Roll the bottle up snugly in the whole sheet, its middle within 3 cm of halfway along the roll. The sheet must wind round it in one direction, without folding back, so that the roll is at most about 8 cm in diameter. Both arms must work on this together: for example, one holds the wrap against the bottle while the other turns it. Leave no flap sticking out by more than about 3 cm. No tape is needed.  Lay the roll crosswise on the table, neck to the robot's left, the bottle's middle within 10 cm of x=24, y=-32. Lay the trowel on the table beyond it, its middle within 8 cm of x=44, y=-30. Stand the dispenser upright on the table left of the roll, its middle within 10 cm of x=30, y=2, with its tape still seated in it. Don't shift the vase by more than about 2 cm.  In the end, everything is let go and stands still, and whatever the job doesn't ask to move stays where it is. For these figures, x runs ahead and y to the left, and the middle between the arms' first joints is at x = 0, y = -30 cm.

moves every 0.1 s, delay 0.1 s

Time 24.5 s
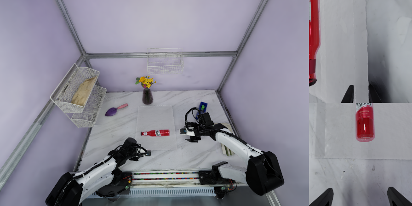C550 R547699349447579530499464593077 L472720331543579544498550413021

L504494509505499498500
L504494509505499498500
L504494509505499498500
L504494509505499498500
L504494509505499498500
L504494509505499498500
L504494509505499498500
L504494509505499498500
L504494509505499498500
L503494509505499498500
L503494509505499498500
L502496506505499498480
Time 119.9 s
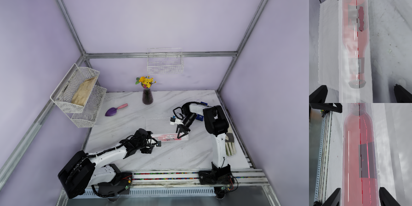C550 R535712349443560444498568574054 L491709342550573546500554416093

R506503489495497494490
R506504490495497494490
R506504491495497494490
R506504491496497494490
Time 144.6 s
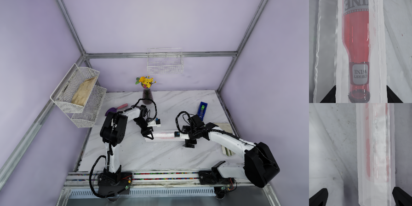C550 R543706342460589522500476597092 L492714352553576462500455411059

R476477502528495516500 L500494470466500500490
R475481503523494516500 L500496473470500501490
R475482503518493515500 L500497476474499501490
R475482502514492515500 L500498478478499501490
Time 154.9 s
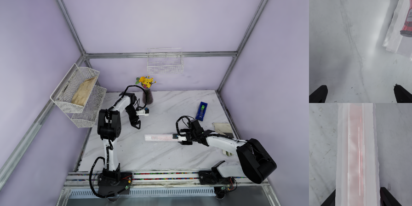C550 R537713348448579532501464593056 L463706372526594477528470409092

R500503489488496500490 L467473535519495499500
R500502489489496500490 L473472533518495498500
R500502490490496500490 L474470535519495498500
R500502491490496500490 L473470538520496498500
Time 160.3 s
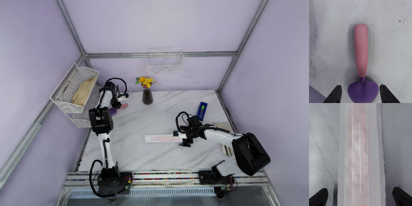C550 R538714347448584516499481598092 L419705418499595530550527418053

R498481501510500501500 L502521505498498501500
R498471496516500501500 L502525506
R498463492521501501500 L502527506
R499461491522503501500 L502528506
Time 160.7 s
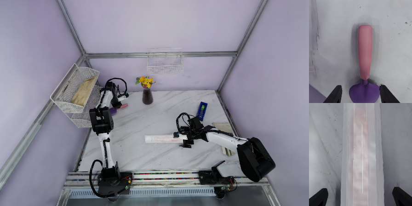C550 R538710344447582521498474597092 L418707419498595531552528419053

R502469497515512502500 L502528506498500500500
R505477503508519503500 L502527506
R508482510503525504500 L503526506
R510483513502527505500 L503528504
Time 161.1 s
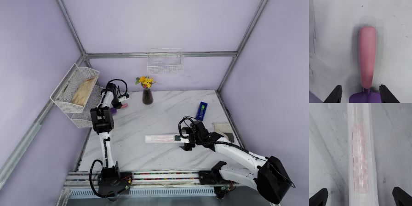C550 R537701340447577536505461592092 L418710421497595532552528420053

R513481517502528507500 L503531503497500500500
R515480520503528507500 L503532502496500500500
R518480524503528508500 L503531499495500500500
R519479526503528508500 L504530497495500500500
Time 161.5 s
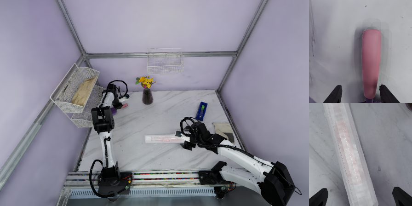C550 R541698342454576546529463589092 L418714423497595532552529420053

R522477530504528508500 L504524497495500500500
R523474533504528508500 L504520497496500500500
R524470537506528509500 L504519496496501500500
R523467540507528509500 L503519497496501500500
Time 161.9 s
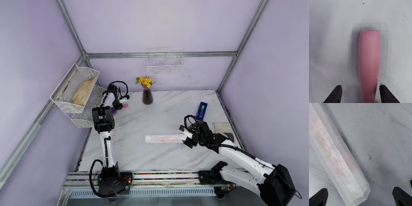C550 R548697347464576554552468579092 L418716423497595532553528420053

R524469542507527509500 L503518496496501500500
R525471544506527509500 L503518496496501500500
R527471545507527509500 L503516496496501500500
R526469547508526509500 L503512497
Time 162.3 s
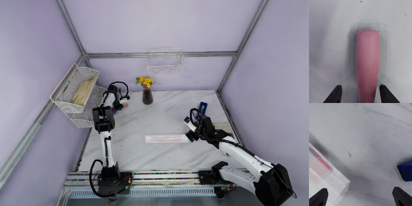C550 R556693356475575561572473564092 L418719423497595530552527419053

R527469548509526508500 L501506498
R527469549510526508500 L500503498
R528470549510527508500 L500503498
R529471549510527508500 L500503498
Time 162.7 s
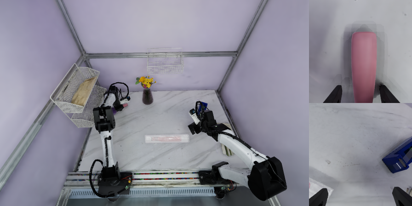C550 R565691366487575564587478544092 L419720423497596529552526419053

R529472549510527507500 L500503498
R529473549510527507500 L500503498
R528474547510527507500 L500502498
R529475546510528506500 L500503498
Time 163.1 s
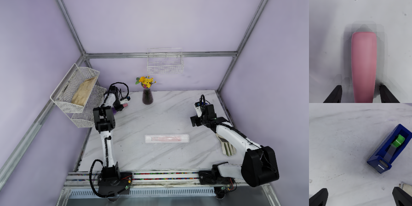C550 R573690376499576566596483521092 L419720423497596529552526419053

R528477544510528506500 L500502499
R527479542510528506500 L500502498
R521481531510521504500 L500502498
R520483528509521503500 L500502499
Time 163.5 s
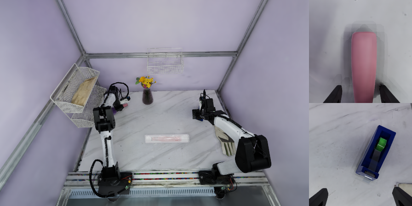C550 R579690386510576565599489498092 L419720423497596529552526419053

R519483527509521503500 L501502499
R518483528509519502500 L500502499
R518485525508519502500 L500502499
R517487521507518502500 L500502499
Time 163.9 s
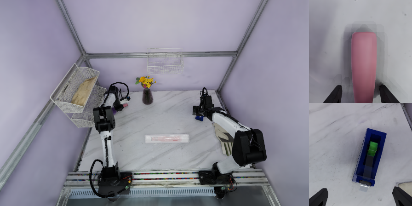C550 R583690390518576563598492482092 L419720423497596529552526419053

R516487520507518502500 L500502499
R515487518507516501500 L500502499
R514488517507516501500 L500502499
R513489517507516501500 L500502499
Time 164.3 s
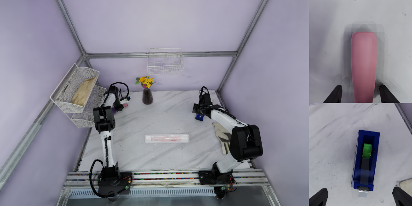C550 R585691393523576560595495469092 L419720423497596529552526419053

R513490517507517501500
R511490515507515500500
R510487514507511499500
R508485512507508498500
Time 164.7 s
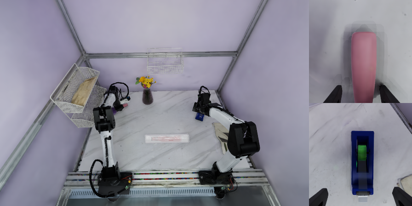C550 R587693394528577557591497458092 L419720423497596529552526419053

R507484513507505498500
R506484513507504497500
R505485513507504497500
R504486511506503497500
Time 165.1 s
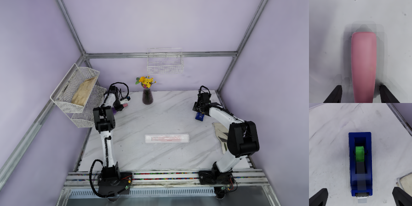C550 R588692395530577557589498455092 L419720423497596529552526419053

R503491508505502498500
R502495505503501499500
R501498503
hold
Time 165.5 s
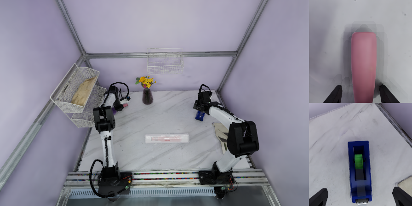C550 R589689397534573559588498453092 L419720423497596529552526419053

hold
hold
hold
R499504497 L501502499500500500460
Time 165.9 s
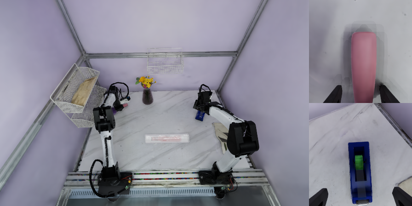C550 R589689398534573560588498453092 L419720423497596529552526419053

R498508495500498501500 L501503498500500500460
R499515495500497501500 L500502500501499500467
R500522494499496501500 L500500500502499500479
R500522497499495501500 L500500500502499500480
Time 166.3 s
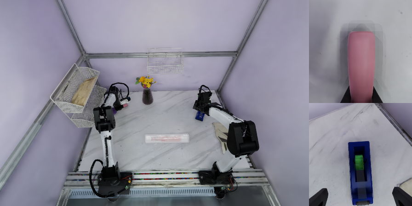C550 R589691397533573560588498453092 L419721422498596527552524418022

R501520502500495501500 L500500500502499500480
R503520506500495501500 L500489497
R503523508500496501500 L501477494
R502523507499496501500 L508469484501503500490
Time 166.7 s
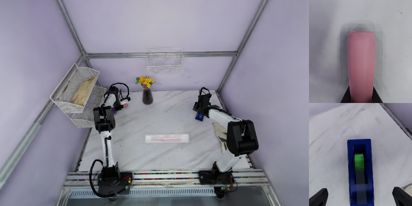C550 R590696399532572562589499455092 L419721422498596528552525418022

R501520507500496501500 L515460476501507500490
R501516505500496501500 L519455472502509500490
R501516505499497501500 L526454474505513500490
R502516505499497500500 L530454477508515499490
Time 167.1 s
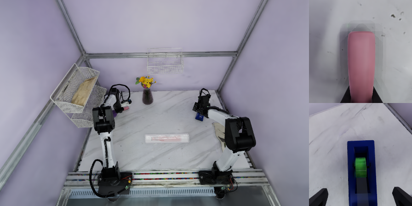C550 R591700402531571563590500455092 L423721412499598520547518414022

R502517505499497500500 L532454480511517498490
R502516505499497501500 L535453486513517498490
R503515505499497501500 L536454489514517497490
R503516505498497501500 L538456490514517497490
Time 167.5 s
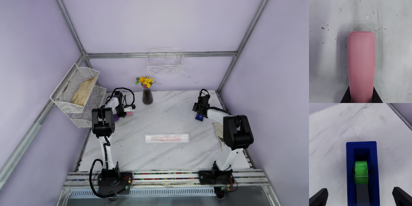C550 R592703404531571564590500456092 L432719400503599516533514407022

R501512503498497501500 L528459498514512497490
R501511503498497501500 L530461501514510497490
R501509505 L534462502514509497490
R502511507 L542463498513510497490
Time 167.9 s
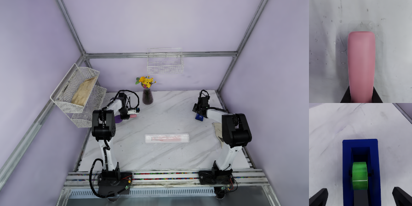C550 R593707405531572562590500456092 L441717394506598516520515403022

R502509506 L534462502512508496490
R501507504 L534462507512506496490
R501505504499498500500 L536464509512504496490
R501506503 L543465508512504496490
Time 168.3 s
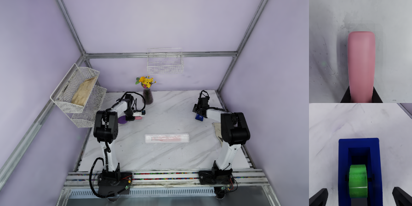C550 R594710406531572562590499456092 L452716391508598516510515402022

R501507502 L536465509512502496490
R501505500 L536465512512500496490
R501503500 L536465516512498496490
R501502500 L542465519512497496490
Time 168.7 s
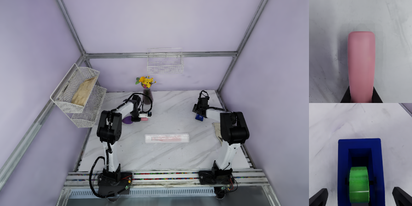C550 R594711407531572562590499456092 L464716388509598516503516401022

R501502500 L535467518511497496490
R501503500 L535474514508497496490
R500503500 L535477512507497497490
R498503499 L541476515507497497490
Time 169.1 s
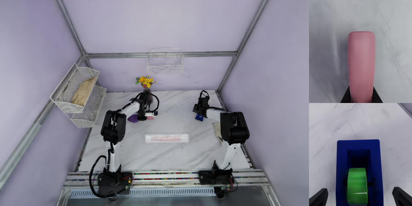C550 R594711407531572562590499456092 L476714390510598519501519402022

R498502499 L533474513508497497490
L535473511507497496490
L535474510506496497490
L541474512506495497490
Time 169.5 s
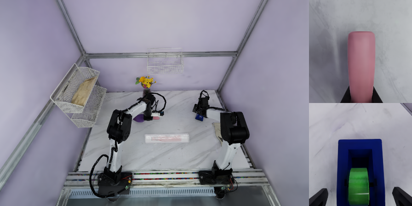C550 R594711407530573562590499457092 L487714391510598519499519402022

L546476510506496497490
L547476507505496497490
L545475508505496497490
L543478513507497495490
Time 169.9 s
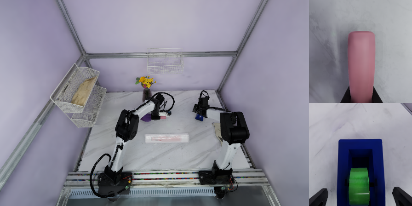C550 R594711407530573562590499457092 L501715392509598519498519402022

L540480515508497494490
L535482515509498493490
L525486516509498493490
L517488516510498493490
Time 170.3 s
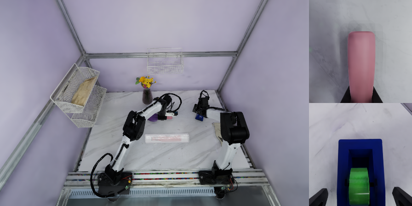C550 R594711407530573562590499457092 L512718393510598519497520402022

L513485518510497492490
L509486515509497493490
L507487512507497494490
L506487510506497495490
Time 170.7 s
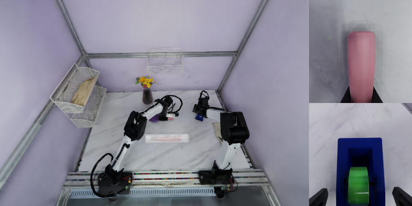C550 R594712407530573562590499457092 L514721394511597522496522403022

L505486509506497495490
L504489507505497495490
L503491505504497496490
L502494504503497497490
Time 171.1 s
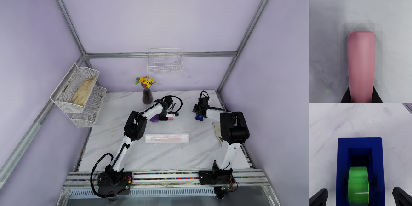C550 R594712407530573562590499457092 L514721394512597523497524403022

L501496502502497497490
L501497502502497497490
L501497502502497497490
L501497502502497497490
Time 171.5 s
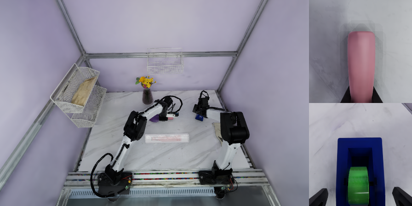C550 R594712407530573562590499457092 L514721394512596524497524403022

L501497502501497498490
L501497502501497498490
L501496502501497498490
L501496502501497498490
L501496502501497498490
L501496502501497498490
L501496502501497498490
L501496502501497498490
L501496502501497498490
L501496502501497498490
L501496502501498498490
R500500500499500500460 L500498502500499499519
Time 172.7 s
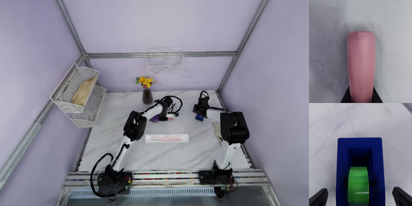C550 R594712407530573562590499457092 L514721394512596524497524403022

R500500500499500500460 L499499501499500500519
R500499500499500500471 L500487498499500500517
R500500500499500500488 L500477490
R500500500499500500489 L496464486498499499500
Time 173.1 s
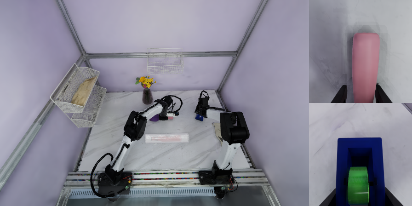C550 R594712407530573562590499457058 L515721396512596525497525403039

R500499500499500500489 L494450485500498498500
L494441488502497496500
R500484504502500500490 L479430490506492492500
R500469508504500501490 L465422493510486488500
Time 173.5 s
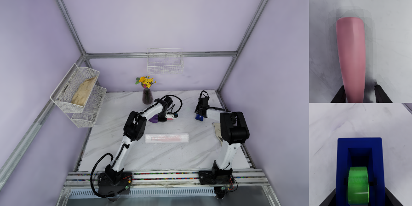C550 R594712407530573561591499457058 L511719390506598518496518402040

R500469508505500501490 L472431498510487488500
R499457511508500501490 L472436509513486486500
R500444514511500501490 L473447513513485485500
R499431517513500501490 L466455505511485486500
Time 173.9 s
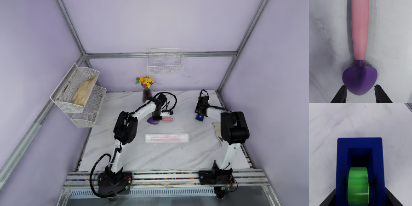C550 R594711406530576558591497458058 L500708386507597521506521402040

R500431519515501501490 L477453509512487487500
R496422521518500501490 L478448512514487486500
R496428522519500501490 L490452512514491487500
R493424520519499501490 L480454508513489487500
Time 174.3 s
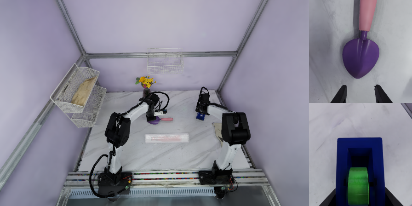C550 R594706405529579554591495458058 L489705385509597524518522404040

R495431520519499501490 L487457510512491488500
R491426519519498501490 L479454509512489487500
R491431520519498501490 L488456511512491488500
R492434521519499501490 L492459509512493490500
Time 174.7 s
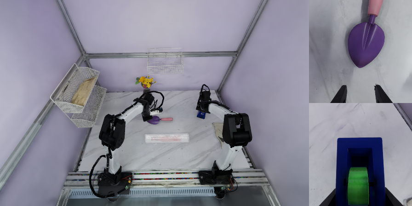C550 R593700405529579554591495459058 L483702384510596526526523406040

R481434519520496501490 L485456508513491489500
R470433515520492501490 L474455505513488488500
R473435515520493501490 L476455506513489489500
R469431515520492502490 L473451509514488488500
